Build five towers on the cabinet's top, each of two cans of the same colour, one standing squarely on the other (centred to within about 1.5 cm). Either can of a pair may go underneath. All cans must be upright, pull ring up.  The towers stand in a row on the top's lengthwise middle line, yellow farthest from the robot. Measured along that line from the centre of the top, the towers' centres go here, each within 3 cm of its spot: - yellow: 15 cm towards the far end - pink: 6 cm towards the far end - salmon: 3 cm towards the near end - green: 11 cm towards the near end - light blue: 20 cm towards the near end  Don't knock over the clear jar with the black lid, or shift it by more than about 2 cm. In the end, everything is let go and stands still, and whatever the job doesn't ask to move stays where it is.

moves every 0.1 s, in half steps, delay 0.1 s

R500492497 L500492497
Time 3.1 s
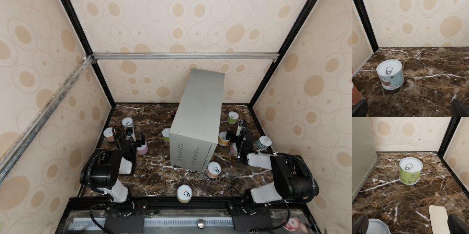C549 R596689385521534591598492480093 L433687380486518597599507513093

R500484494 L500486497
R502468485496500501500 L503470489496502498500
R505450476494500503500 L505454485493502498500
R510438464491500505500 L507452475486504497500
R514444454484500507500 L510464469475506496500
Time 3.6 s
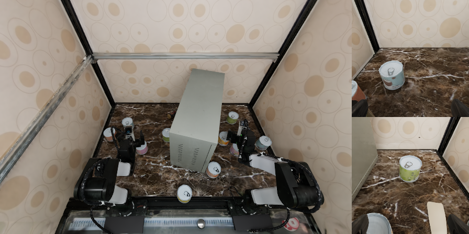C549 R596685382521537591598492481093 L433682378486519597599507513093

R518460437476500509500 L513482461463508496500
R517474427468500510500 L517494454456510494500
R516480417467500512500 L518502443451512494500
R513482411464500511500 L518504431448512494500
R512480401464502514500 L519498414448512494500
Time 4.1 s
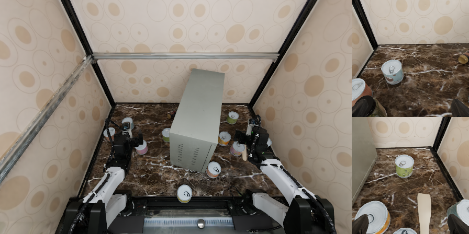C549 R600673371520546587598494481093 L436671371491533594599507507093

R511476394464502514500 L521492402448514494500
R507474384467502514500 L521484385446514492500
R504472378467504514500 L520480372445514494500
R500478383468504513500 L519482368446512495500
R498482390468504513500 L518488366449512495500
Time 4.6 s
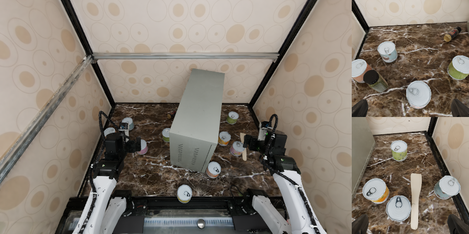C549 R604663353519559579598497478093 L439662354499554584600504498093

R495494412473502512500 L514502389455510496500
R494502432477500508500 L512508413463510499500
R492508456483498505500 L508514444475506499500
R494506473490498504500 L503510465483504499500
R495500486 L502502479492504500500
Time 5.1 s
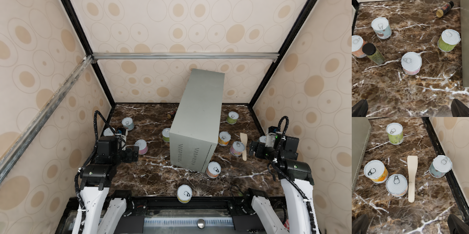C549 R604661340518569570597499476093 L441660338504570572600501493093

R497494491 L503492489
R497490494 L502488493
R499490496 L502486496
R500490497 L501488499
R501494499 L500494500
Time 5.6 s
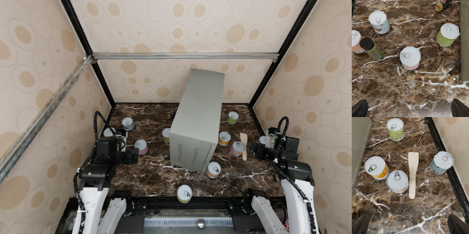C549 R604661339517570569597500476093 L441660336505572570600501492093

hold
hold
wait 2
R492500497501498499500 L500502506503500500500
R483502494500496497500 L500506511506502500500
R462504486500490497500 L499510531513506499500
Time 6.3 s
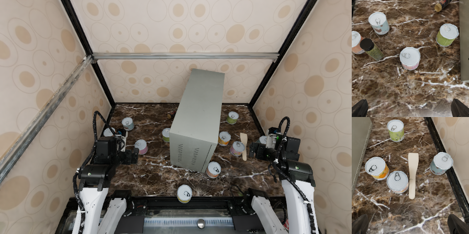C549 R603660338516570570597500477093 L441660336505571570600501491093

R448512480497486497500 L497516552523510498500
R440518471496482496500 L497520571533516500500
R440522465496484496500 L501514581541522500500
R443526463495484494500 L504502584548528502500
R449534466493486496500 L503494582554530502500
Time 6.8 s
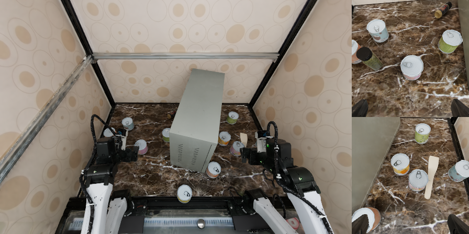C549 R588659334501567574600499500093 L439666344509564576599501487093

R457534466495488494500 L503496574549530503500
R459532467497488494500 L505502564547532503500
R460530469502486496500 L508504555544532506500
R460530472504488496500 L505506547542532504500
R461530473509490497500 L509504539541530506500
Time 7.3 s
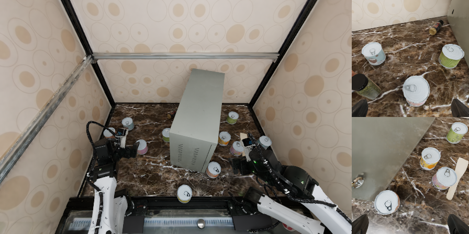C549 R573662326482568571597499526093 L437672355520548585597504475093

R456528476511490500500 L506502533541530506500
R451530477517490503500 L508500526538530506500
R446532477521490508500 L506500521538528506500
R420530470526488519500 L509500516537528507500
R397522465530488535500 L510502510535528508500
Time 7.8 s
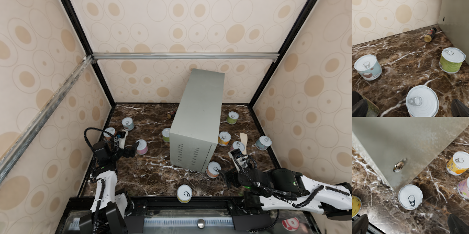C549 R559667317463564567588500548093 L436677361532535588593508463093

R388518462530490544500 L508502506534526507500
R390514463528494551500 L508502503532524508500
R405508468525498550500 L510504499531524507500
R416504471521500549500 L509502497529524508500
R429500476518502546500 L507504493529524508500
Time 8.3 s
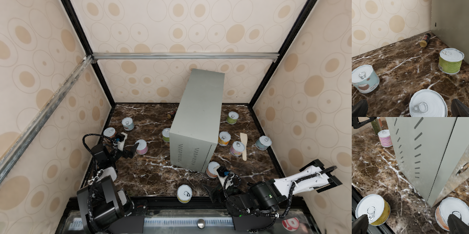C549 R538676307441546566577508563093 L435682364542524588588513454093

R436498478517502542500 L510504490529522508500
R446500480516504537500 L512506486528522510500
R453500481513504534500 L512504483528522510500
R461500484510504534500 L509502483525520509500
R467500485509504533500 L512506481521520508500
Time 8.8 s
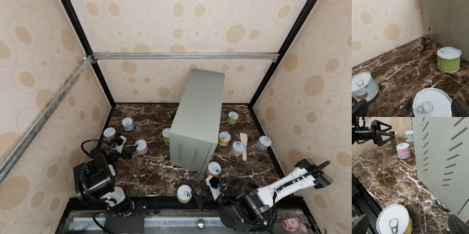C549 R526681301432530566572516567093 L433685364550515585583521448093

R474498486506504533500 L515516478508516500500
R475498485505504531500 L518526475496512493500
R481498488503506530500 L518522478495508491500
R485498487502504528500 L516516482493506493500
R489496488502504528500 L515512484495506494500
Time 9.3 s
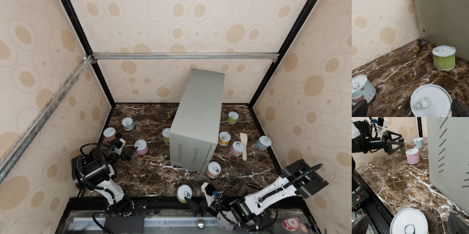C549 R518685297427519566568521570093 L434688363555512583580522444093

R493496490499502528500 L512508486496504496500
R497498491501502524500 L512508486496504496500
R502498493501500521500 L510508488496502496500
R510512496505500506500 L510508488496502496500
R515526502512500492500 L507506493
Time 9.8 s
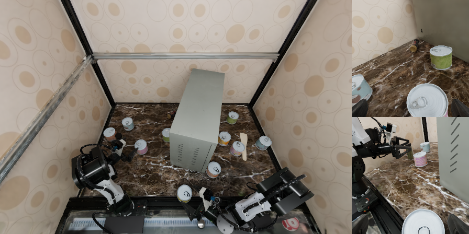C549 R514687293424511564564526572093 L435688361557512582579521442093

R517522503510502490500 L503502497
R518518505507502490500
R518512505504504496500
R517510506
R517508506
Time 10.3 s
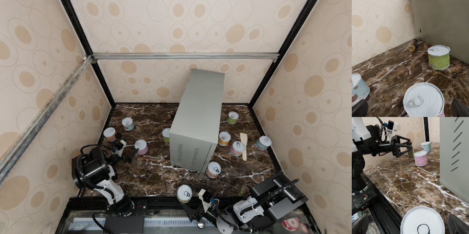C549 R514689293423511563564522574093 L435689361557512581579520442093

R518510508504504496500
R517508506503504497500
R511506506
R506502503
hold
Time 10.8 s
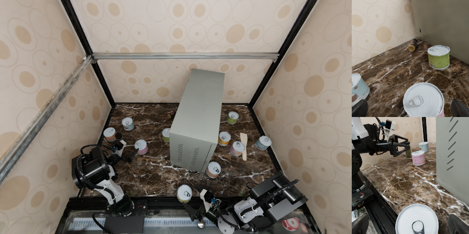C549 R516690294424511565565520573093 L435689361557512581579520442093

hold
hold
hold
R496508501502500496500 L506508503497502497500
R491516503502502493500 L508516506496504496500
R481534506503506489500 L517528512492508494500
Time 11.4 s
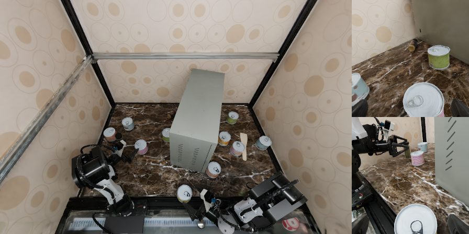C549 R517691294425511565566519573093 L435690361557512581579518442093

R471544507506510486500 L522534518492512494500
R470552514505512485500 L526536525493516496500
R475548520503514486500 L523538531493516496500
R479546525503516489500 L527542532492518494500
R481552526503516486500 L530544532490518495500
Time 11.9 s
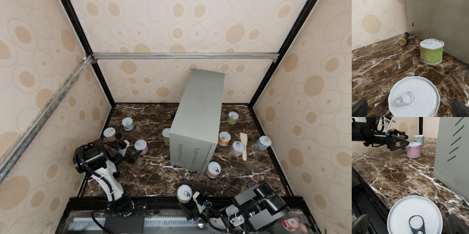C549 R513700295430516569571508570093 L440699364564515575575507434093

R485550525503514486500 L529542528490518495500
R489542524502514487500 L526536522490516495500
R492530518502510490500 L519528515492512497500
R495522515502508493500 L515522508494510497500
R500516511502506493500 L511514503496506498500
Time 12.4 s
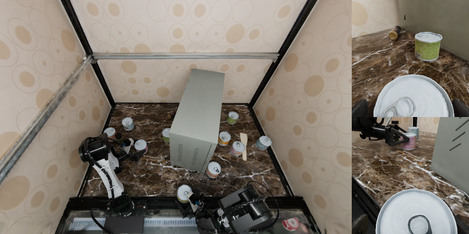C549 R510708298436520574576501565093 L444706368571518568569500428093

R501510510502506496500 L508508500
R500506508 L508504500
R500504508 L507502502
R501504510 L507502502
R501504510 L507502502
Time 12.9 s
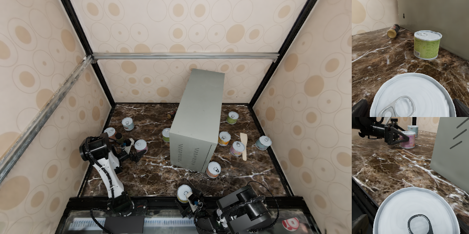C549 R510709299437520575576499565093 L445707368572518567569499427093

R501504507 L504502502
R501504504
hold
hold
hold
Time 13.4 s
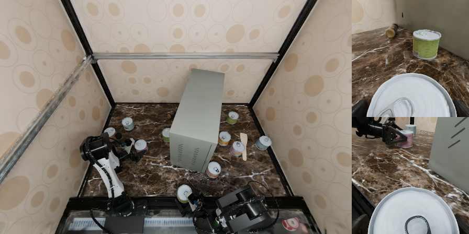C549 R510710300438521576577499563093 L445708369572519566568498427093

hold
hold
R500498500500500500469
R500498500500500500469
R500498500500500500483
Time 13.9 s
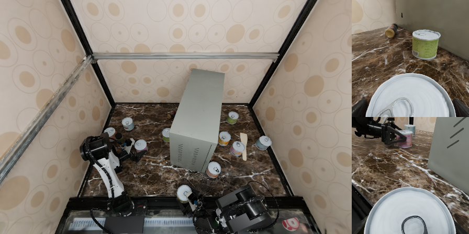C549 R510710300439520576578498563076 L445708369573518566567498426093

R499498499500498500489
R499490499500498500489
R499482499500498500489
R501456499
R503430500
R509398497497494506490
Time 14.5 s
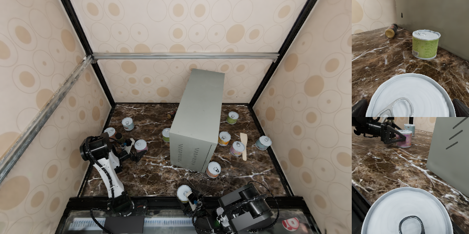C549 R510707300439521576578496563074 L445708369573518566567498426093

R516386499498490504490
R528390498501486499490
R533400497503482494490
R537404496505478490490
R540404496506476489490
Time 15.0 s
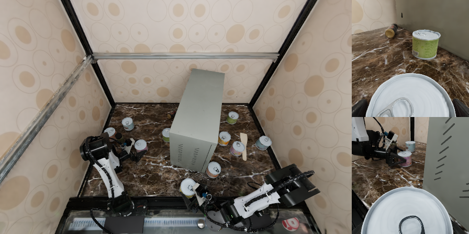C549 R514684301435518573575504566074 L445708369573518566567498426093

R543398493506474489490
R540390490507474490490
R541370489506470492490
R547358489506468495490
R558348492506468495490
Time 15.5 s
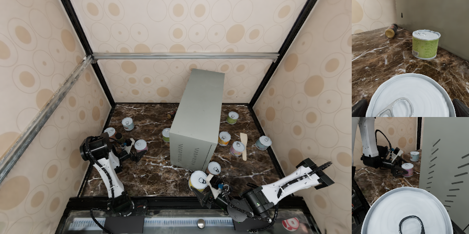C549 R524661302427517566567503574074 L445708369573518566567498426093

R564346495506468495490
R568348500507470493490
R572350504506472495490
R574354515506480497490
R574356527504488499490
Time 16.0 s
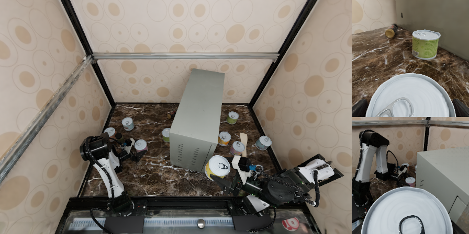C549 R538628305419515556557503582074 L445708369573518566567499426093

R558382536506498500490
R540404542504506502490
R517426539507508504490
R499428534507504510490
R483402546512506524490
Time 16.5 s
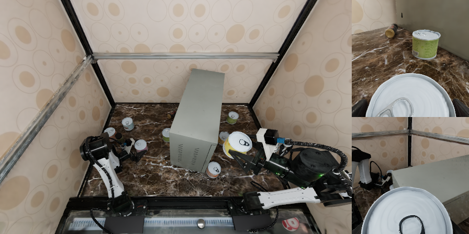C549 R551609317428516567568500573074 L445708369573518566567498426093

R478374564518514537490
R471358587525520545490
R468352601532526546490
R472362622534528542490
R480372637534530537490
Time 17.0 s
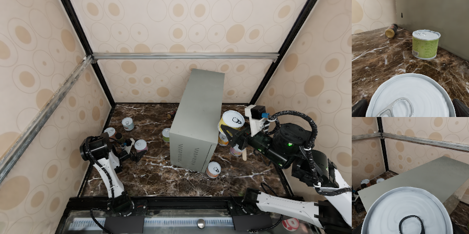C549 R548604339448515584585500553074 L445708369573518566567499426093

R491378645536526532490
R492384644537518528490
R499380637541508527490
R498378636543502526490
R495384636543496523490
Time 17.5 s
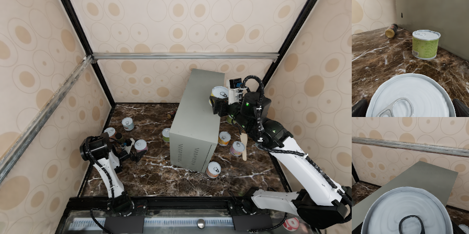C549 R546605375471516594595500530074 L445708369573518566567499426093

R489390635543494520490
R488398637542490516490
R487402635543490514490
R487410635542488513490
R485416634538488511490
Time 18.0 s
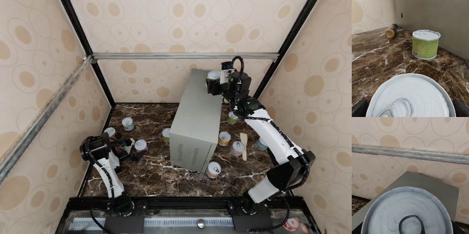C549 R547609411476515596597501525074 L445708369573518566567499426093

R480436617529488508490
R477454601521488505490
R477472557510488502490
R478482526501488499490
R483460497507488502490
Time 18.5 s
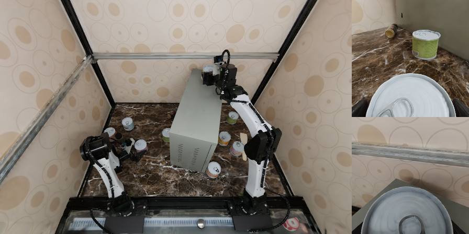C549 R546620437476520595597501524074 L445708369573518566567499426093

R486432488517490503490
R489422485521490505490
R489422488522490506490
R489422488522490506490
R489422488522492506490
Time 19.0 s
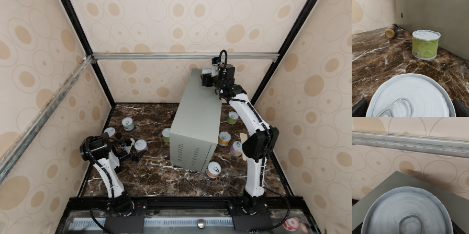C549 R545623437476525594597501525074 L445708369573518566567499426093

R490426490522492506490
R493434493521496505490
R497446494518496505490
R500456494514498503490
R500462494511500503490
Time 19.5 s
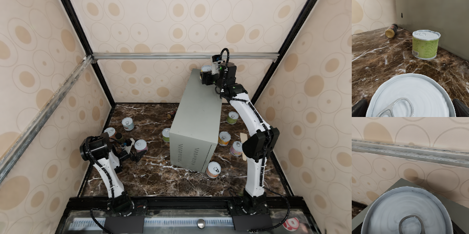C549 R544618437472520594596500529074 L445708369573518566567499426093

R503470494508502503490
R503478494
R502488493
R502492493
R504494493
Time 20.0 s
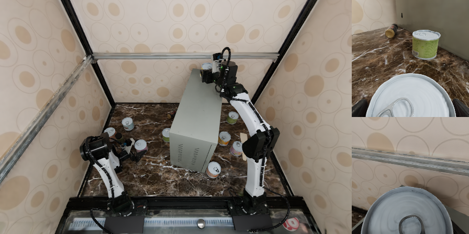C549 R543614437471515595596500529074 L445708369573518566567499426093

R504496493
R503500494
R501506499
R500514503
R500518506
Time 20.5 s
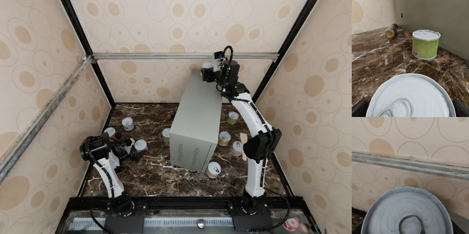C549 R544611436471513595596500529074 L445708369573518566567499426093

R500518506
R500516506
R500512506
R500510506
R501510504
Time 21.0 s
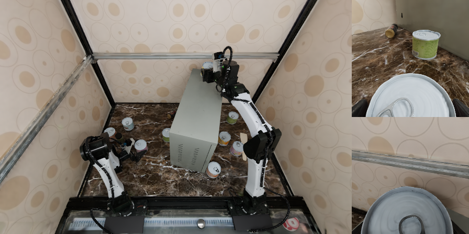C549 R544612436472514595596500529074 L445708369573518566567499426093

R498510504
R497516503496500498490
R499524501493500498490
R499534501492500497490
R499544501489500497490
R497544500489500497490
R500532500493500498490
R500522497493500498490
R500516497
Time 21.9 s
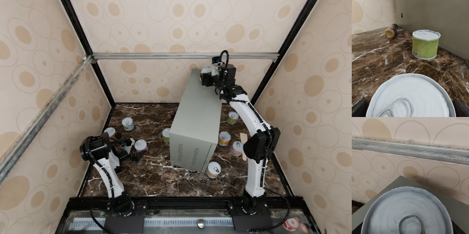C549 R544621437472521594596500528074 L445708369573518566567499426093

R500508497
R500512497497498500490
R500504497
R500508494
R497508494
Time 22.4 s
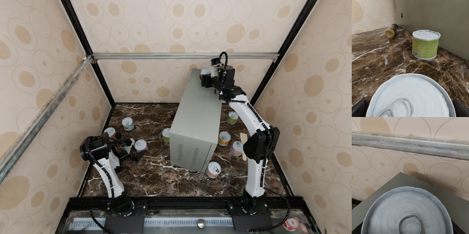C549 R544623437472522594596500528074 L445708369573518566567499426093

R497508494
R497508494
R500508494
R499508493
R497508494
R497508494494498500490
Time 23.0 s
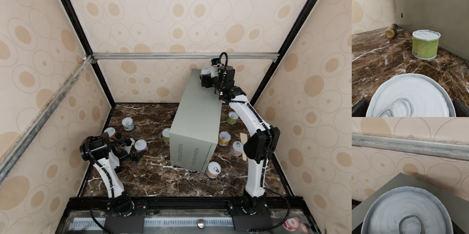C549 R544623437472521594596500528074 L445708369573518566567499426093

R499508496494498500490
R499508496
R499508496
R500508497
R499508499
R500506500
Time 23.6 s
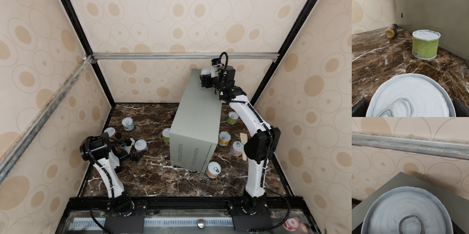C549 R544623436472522594596500528074 L445708369573518566567499426093

R499506501
R500506500
R499506501
R500506503
R500506503
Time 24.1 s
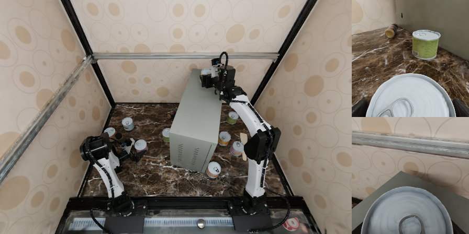C549 R544623436472523593596501529074 L445708369573518566567499426093

R500506503
R499506501
R499506501
R500506503
R500504503
R500504503
R499504501
R500504503499500499520
R500502503499500499520
R500500503500500500515
R498500504
R498498504503500500500
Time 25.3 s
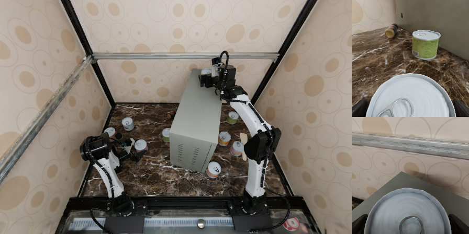C549 R544622435472523593596501529092 L445708369573518566567499426093

R497488503506500500500
R503452492514500503500
R506418480522502506500
R523396443529502508500
R539372407536500510500
R574392382531498510500
R598414382525496507500
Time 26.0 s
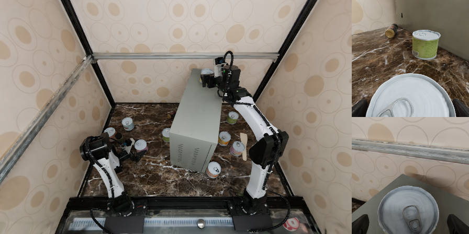C549 R547615427471517594596501529092 L445708369573518566567499426093

R621474401510496502500
R627528420494494497500
R616572428483490494500
R603594426478486491500
R582612424478484488500
